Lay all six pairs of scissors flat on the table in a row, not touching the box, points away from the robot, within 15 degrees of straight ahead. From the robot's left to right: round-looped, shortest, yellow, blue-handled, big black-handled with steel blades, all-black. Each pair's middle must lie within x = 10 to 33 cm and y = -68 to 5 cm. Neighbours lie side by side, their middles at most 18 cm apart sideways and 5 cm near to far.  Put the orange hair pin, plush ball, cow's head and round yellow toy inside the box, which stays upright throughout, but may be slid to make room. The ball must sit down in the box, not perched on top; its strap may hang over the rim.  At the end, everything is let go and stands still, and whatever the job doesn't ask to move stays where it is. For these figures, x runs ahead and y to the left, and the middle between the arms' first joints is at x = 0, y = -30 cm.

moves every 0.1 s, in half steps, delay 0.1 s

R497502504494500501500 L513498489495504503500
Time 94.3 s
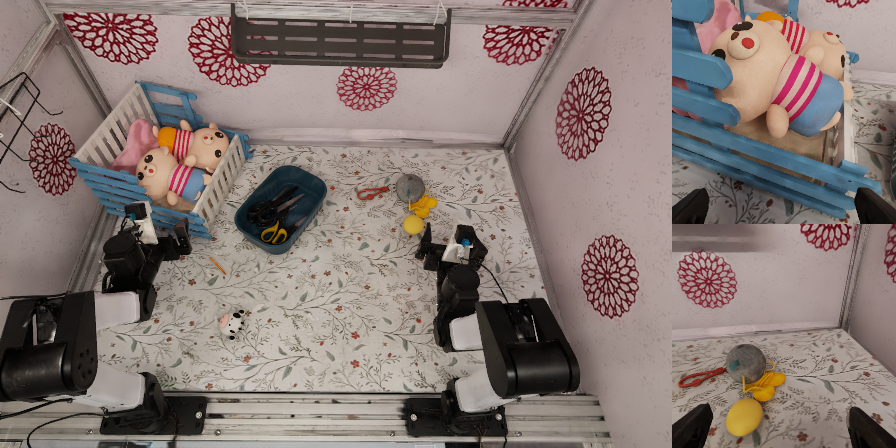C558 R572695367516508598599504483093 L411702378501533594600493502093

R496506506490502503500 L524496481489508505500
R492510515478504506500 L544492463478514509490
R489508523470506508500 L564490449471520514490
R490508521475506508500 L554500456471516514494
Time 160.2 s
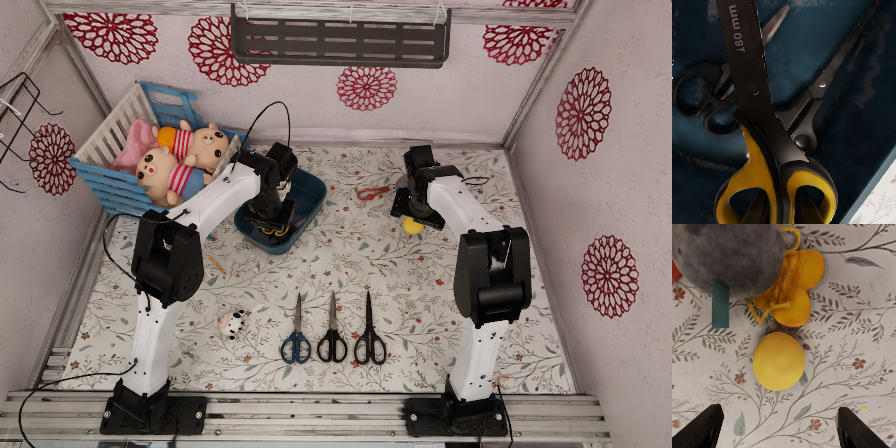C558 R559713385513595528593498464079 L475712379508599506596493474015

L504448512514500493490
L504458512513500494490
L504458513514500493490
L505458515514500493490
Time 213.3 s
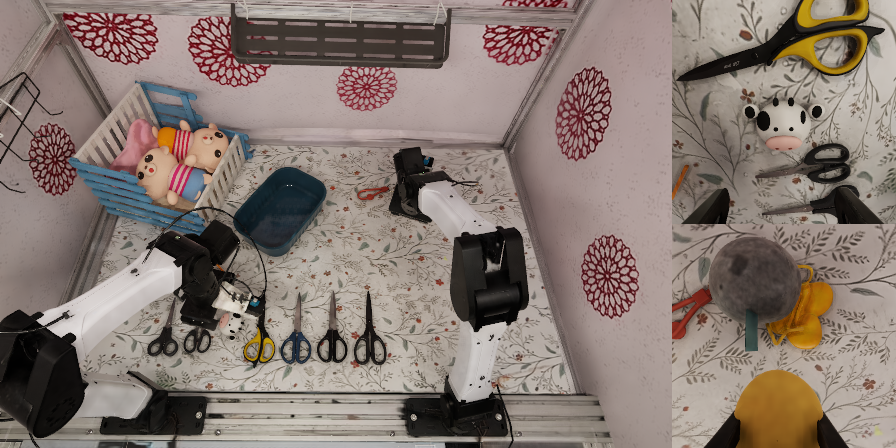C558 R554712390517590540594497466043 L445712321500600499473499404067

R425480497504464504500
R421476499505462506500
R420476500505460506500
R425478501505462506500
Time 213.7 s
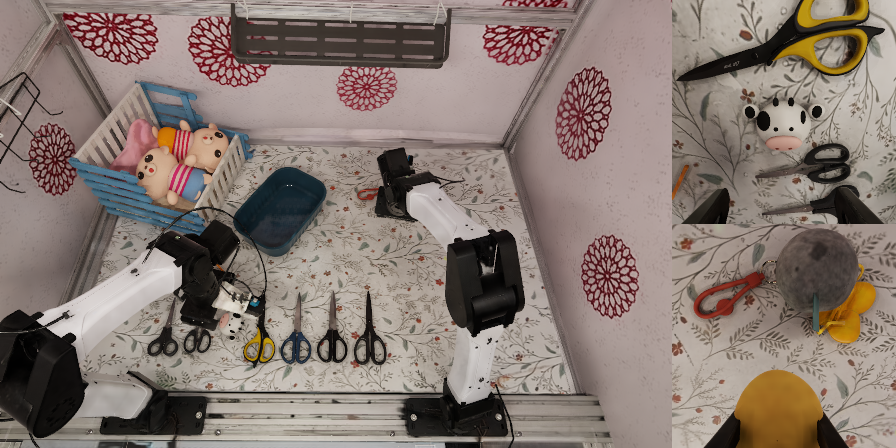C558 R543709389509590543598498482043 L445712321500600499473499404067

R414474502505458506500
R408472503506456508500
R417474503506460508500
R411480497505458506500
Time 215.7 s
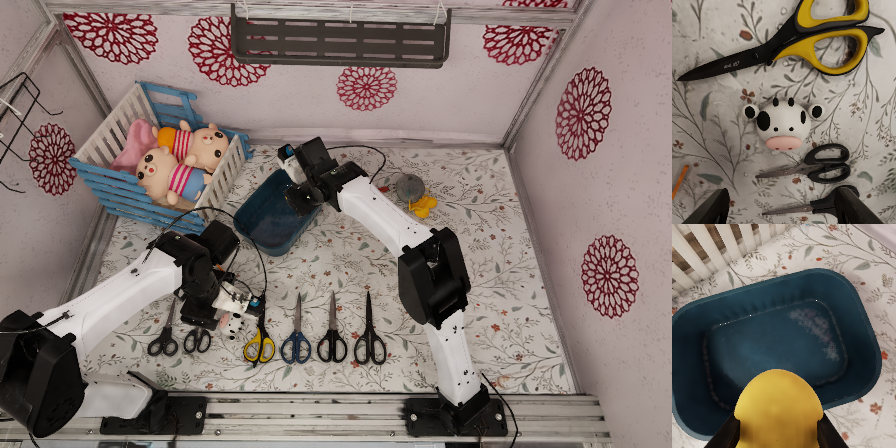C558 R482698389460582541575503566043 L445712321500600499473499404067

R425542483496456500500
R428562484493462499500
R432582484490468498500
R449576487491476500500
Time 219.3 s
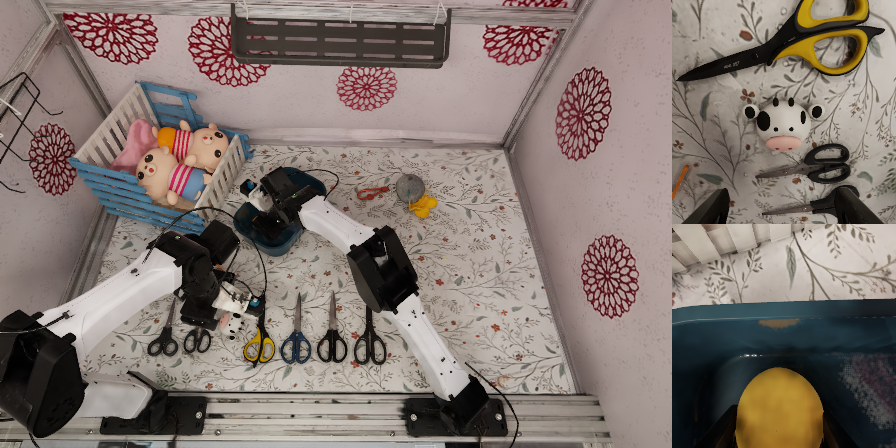C558 R461728390451583528557506582065 L445712321500600499473499404067

hold
hold
hold
R508474498 L502520499
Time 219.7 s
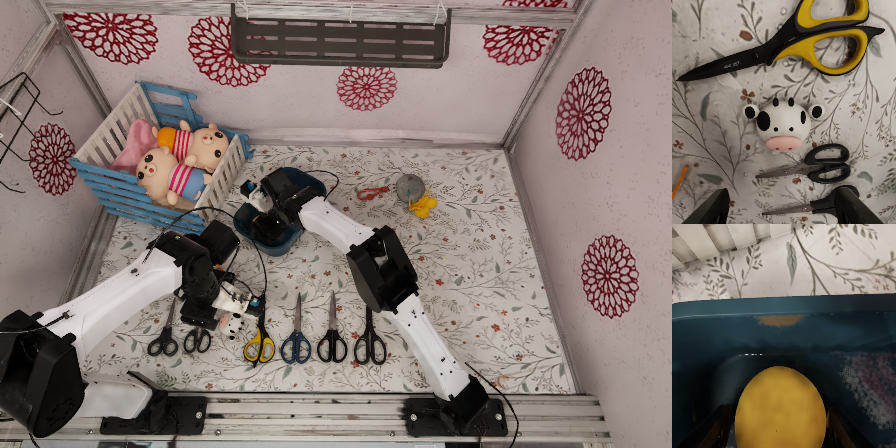C558 R461730389452583527557506582066 L445712321500600499473499404067

R515450495 L504538498
R525424492 L504554496
R532396489 L503562492
R536378491 L504560496
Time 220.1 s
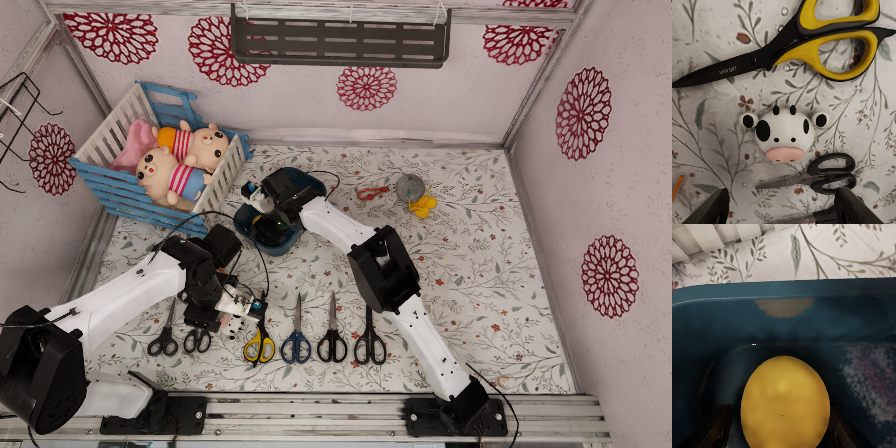C558 R463726387452584526556506583066 L446717320500600498473498404067

R546378489 L504552500
R557390490 L503546501
R571406490497504499500 L502542499
R587434500497510499500 L501540497
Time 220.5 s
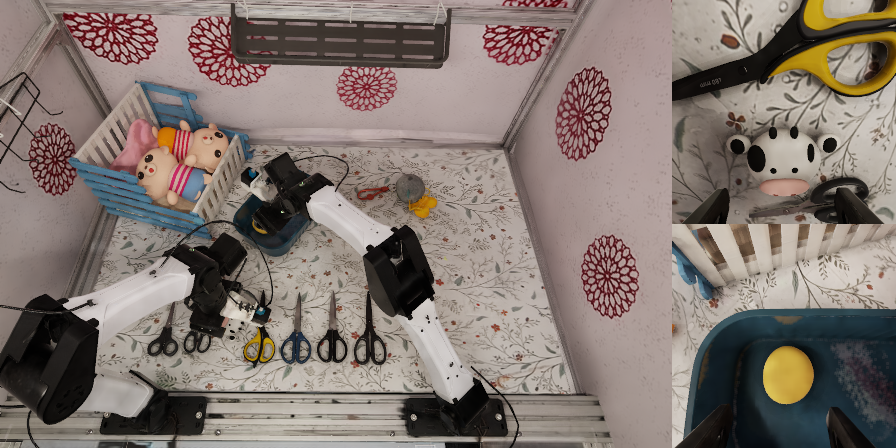C558 R467709386451582529556504583066 L447724321500600499473499404067

R599458502497516499500 L498540496
R605472509500518500500 L498538496
R571474514504514503500 L496530496
R567468523510514506507 L496520496
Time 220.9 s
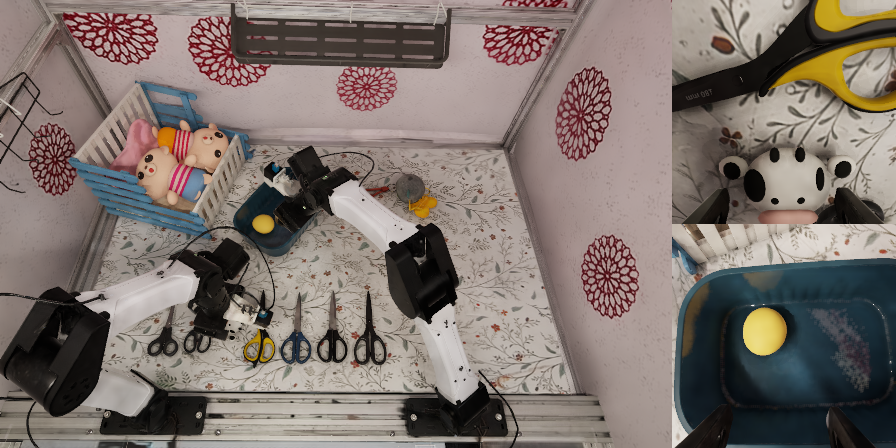C558 R482708385456585529562506578066 L448728321501600499473499404067

R569464526512514507507 L495514494
R586468525512516505500 L494512492
R570462528512514507500 L493512490
R571460532512516507500 L490512489
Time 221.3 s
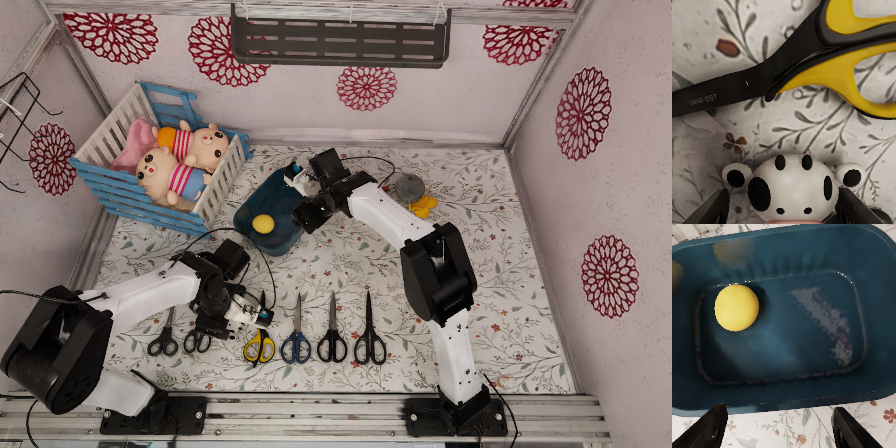C558 R493708387457584533568505574073 L448729321501600500473501404067

R572464529512514507500 L491508491
R586470525512516505500 L495504494
R570468524511514504500 L497502499
R570468524512514505507
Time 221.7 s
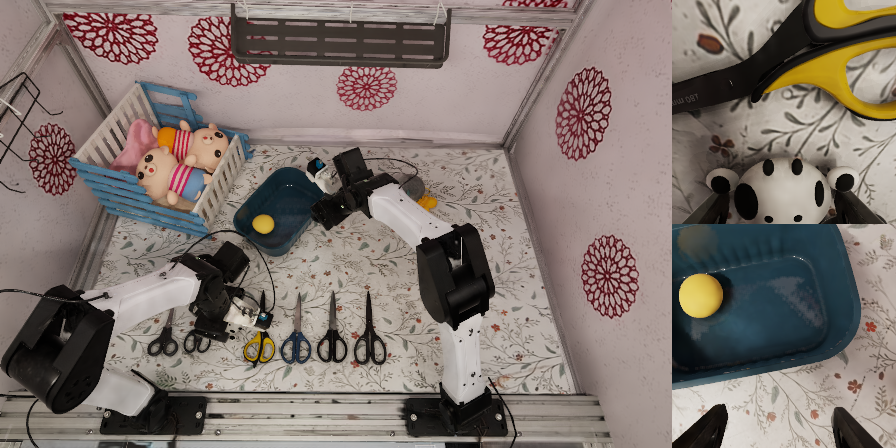C558 R505708389460583538573504568073 L447730320501600499473499404067

R572466525513514505507
R588472521512516505500
R571470521511512504500
R572468525512514505500
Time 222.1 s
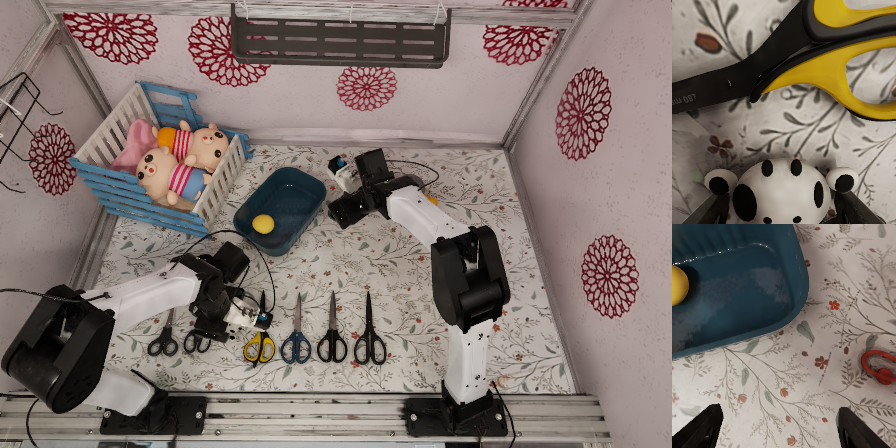C558 R517709392463582543578503562079 L447730320500600499473499404067

R571470523512512505500
R583474519512514505500
R566472516511512504500
R570470519512512505507
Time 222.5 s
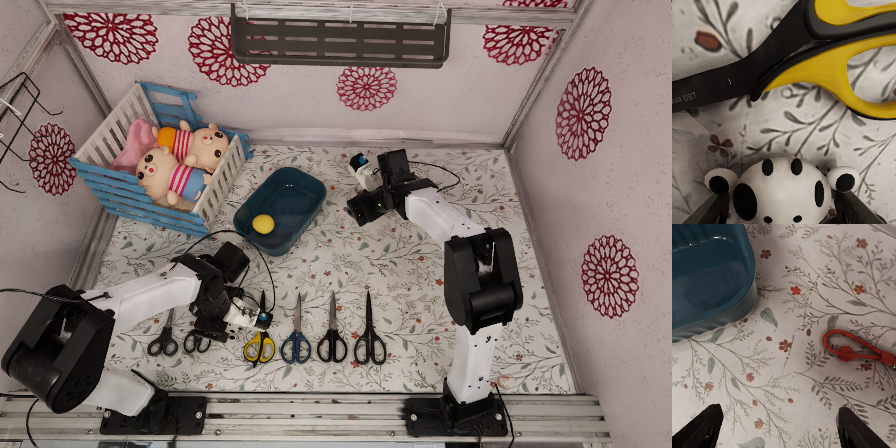C558 R528709394466581547583502556079 L447730320500600499473499404067

R572470520512512505507
R586472520512514505500
R569472517511512504500
R571472518511512504500
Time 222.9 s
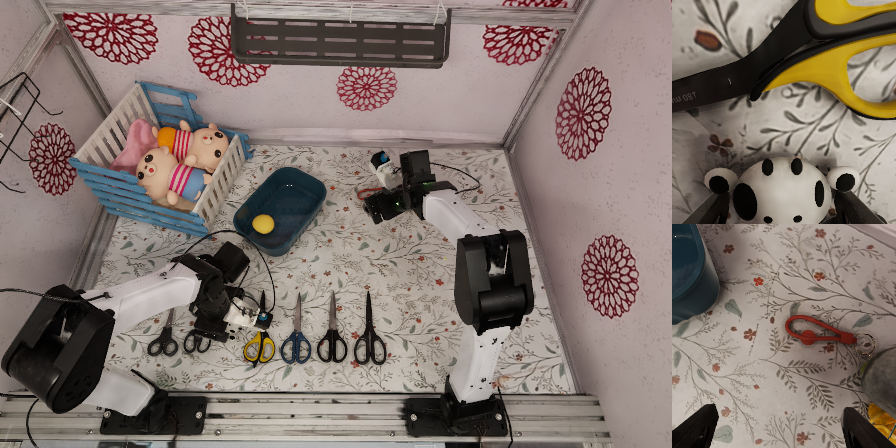C558 R540709396469580552587502550086 L447730320500600499473499404067

R571472517511512504500
R582474517511514504500
R567474514511512504500
R563472516511510504506
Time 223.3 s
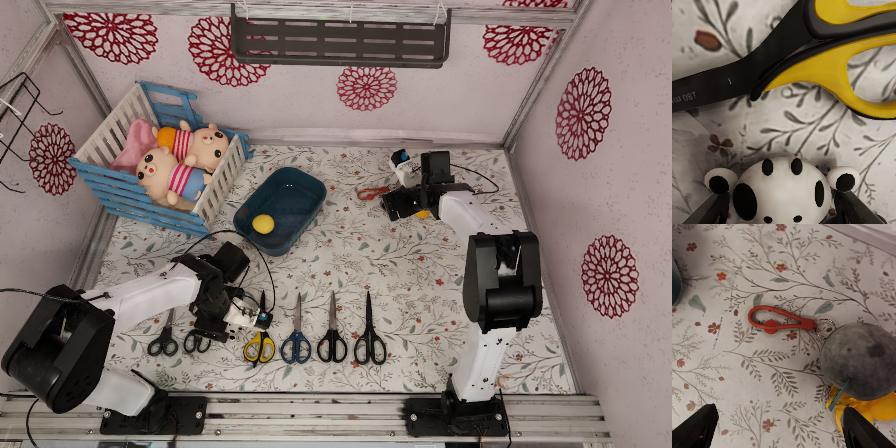C558 R551709398473579555590501543086 L447730320500600499473499404067

R553472512511508504506
R551472513511506504500
R547476510508506503500
R543476510508506503500
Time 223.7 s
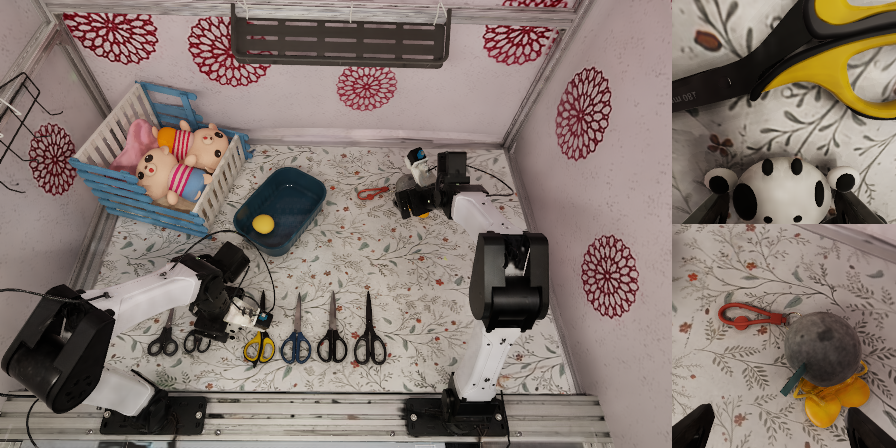C558 R558709400474577558592501539091 L447730320500600499473499404067

R532478506508506503500
R526478507508504503500
R523480506506504504500
R526480507505504502500
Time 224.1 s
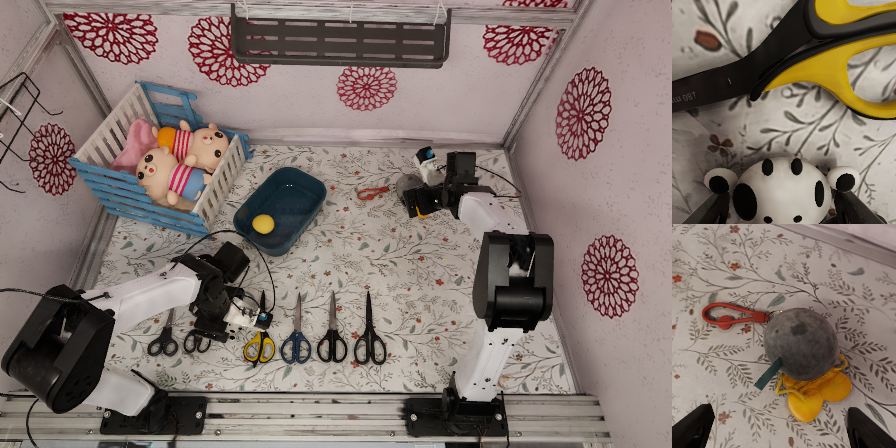C558 R561709400476577560593501537091 L447730320500600499473499404067

R528482506505504502500
R528482506505504502500
R523482506505502502500
R516482505505502502500
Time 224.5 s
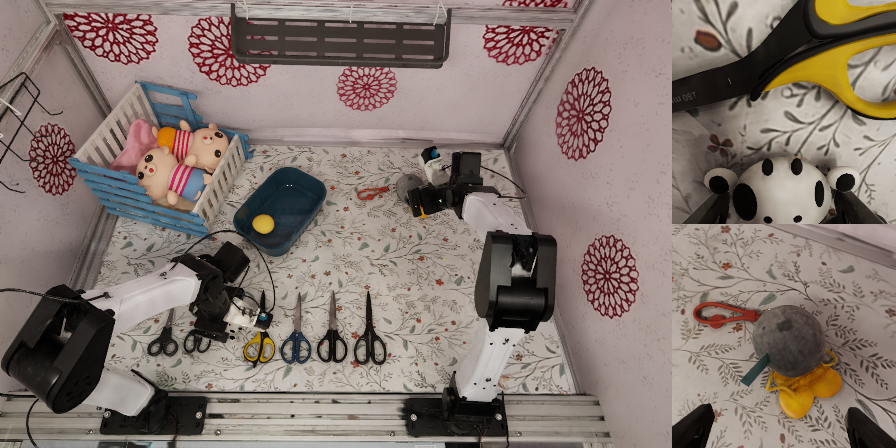C558 R564709401477576560594500535091 L447730320500600499473499404067

R510482506505500502500
R507482505
R507482505
R509482505
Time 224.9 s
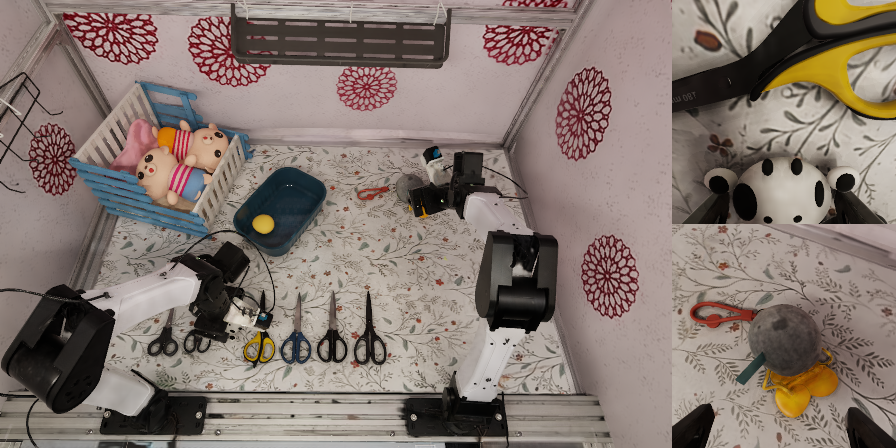C558 R565708401477576560593500536091 L447730320500600499473499404067

R507482505
R507484505
R503484505
R500484504
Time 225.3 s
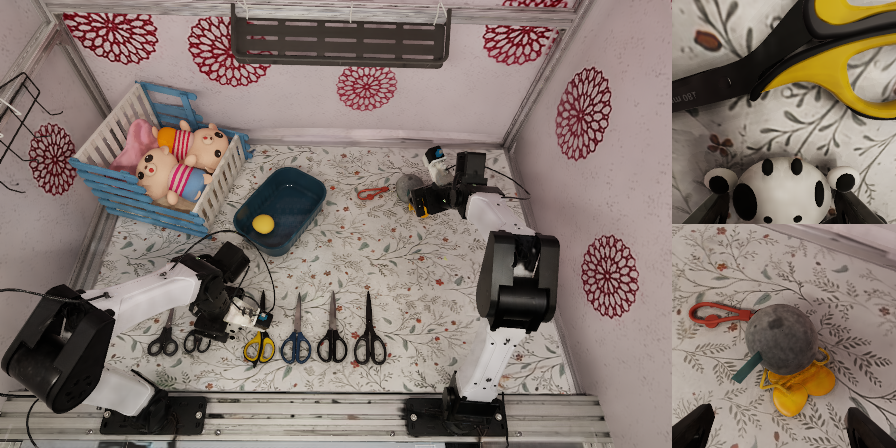C558 R566708401476576561594501535091 L447730320500600499473499404067

R500486504
R500486504
R500490504
R501494502
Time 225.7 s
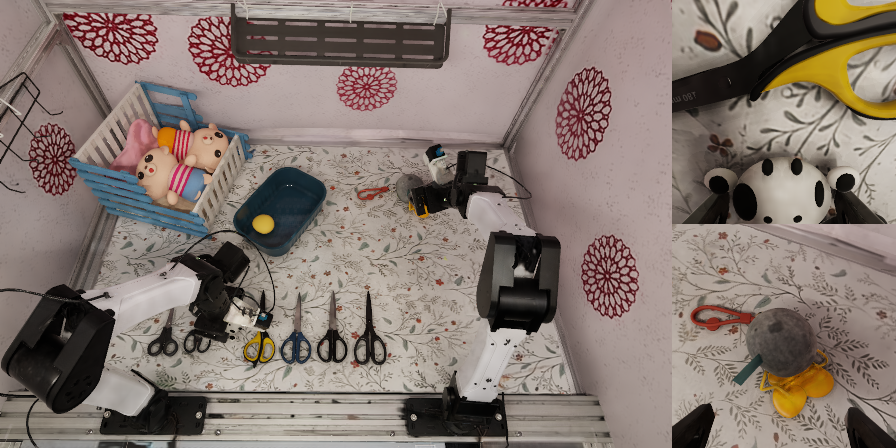C558 R566706401476575562593500535091 L447730320500600499473499404067

hold
hold
hold
L499500498500500500495
L499500498500500500495
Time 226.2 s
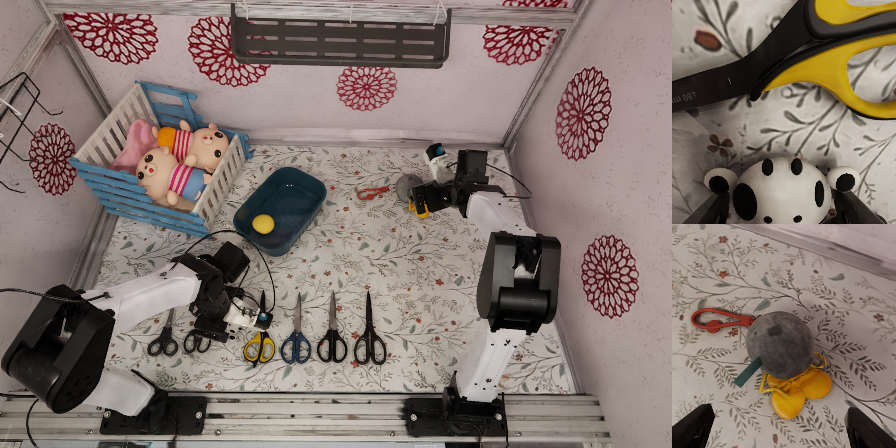C558 R566706402476575562593500535091 L447730320500600499473499404065

L500500500500500500492
L500500500500500500492
L500498500500500500492
L500500500500500500492
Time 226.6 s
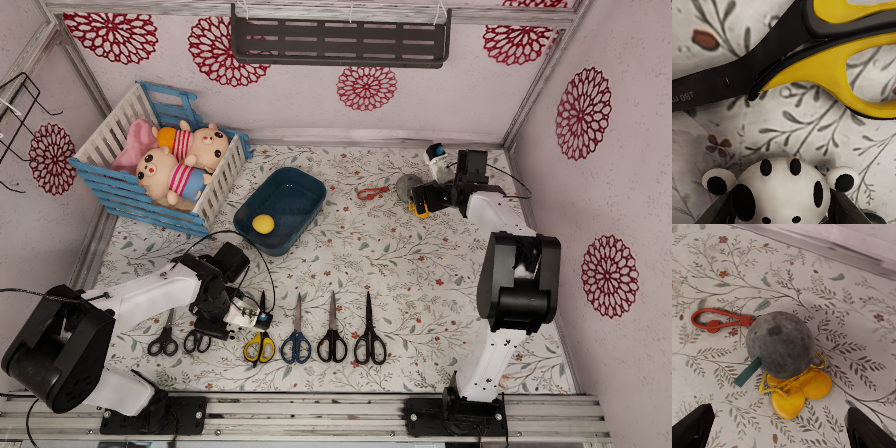C558 R566706402476575562593500535091 L447730320500600499473499404054

L500500500500500500492
L500500500500500500492
L500500500500500500492
L500500500500500500495
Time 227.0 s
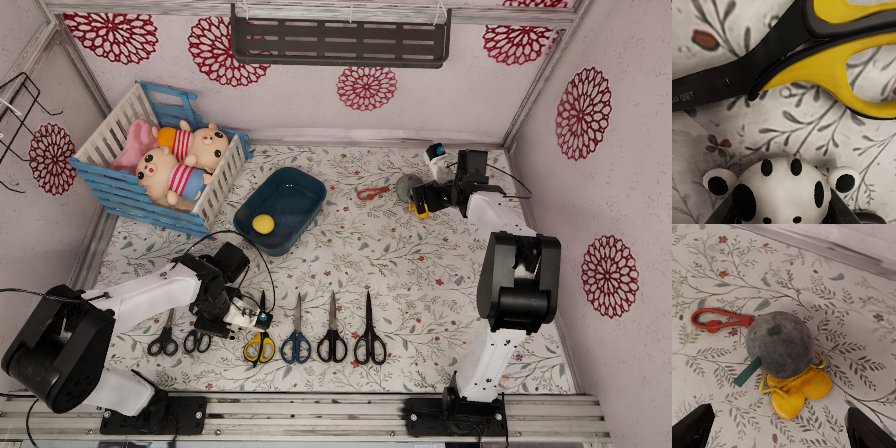C558 R566706402476575562594500535091 L447730320500600499473499404047

L500500500500500500495
L501480502500500500506
L501460502
L504430509
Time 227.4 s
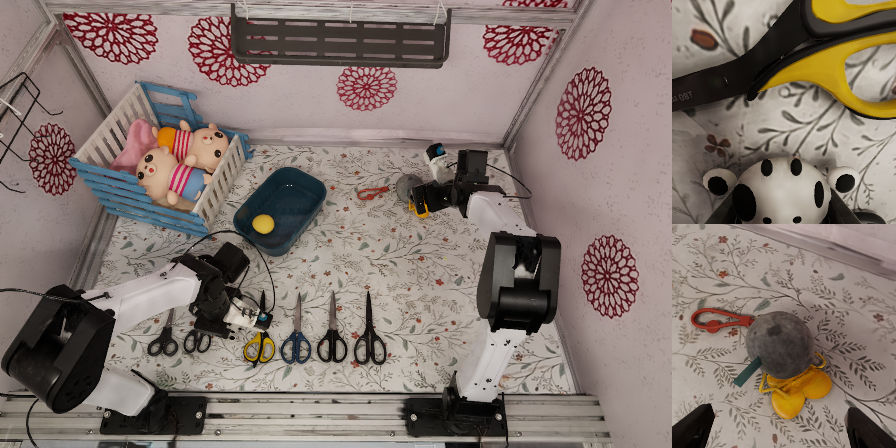C558 R566706402476575562594500535091 L446730319499600498473497404047

L508402521
L510402524
L503414516
L496448500
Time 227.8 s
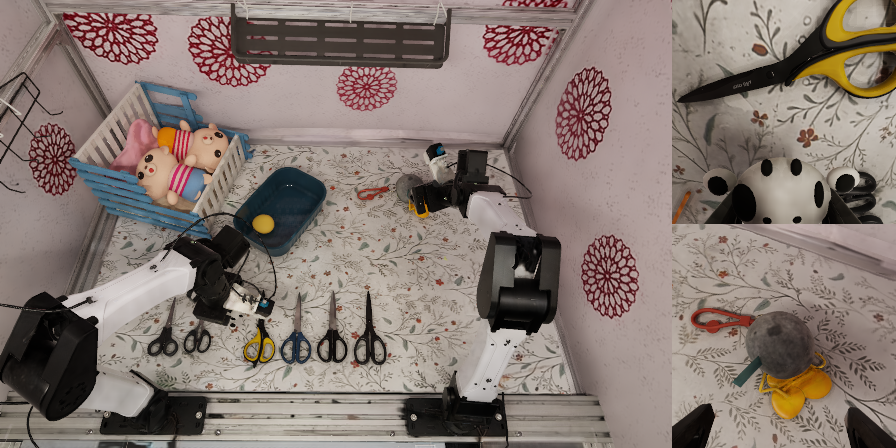C558 R566706402476575562594500535091 L449717324501600501473501404047

L494470492495500503500
L494484492
L496486497
L499486503
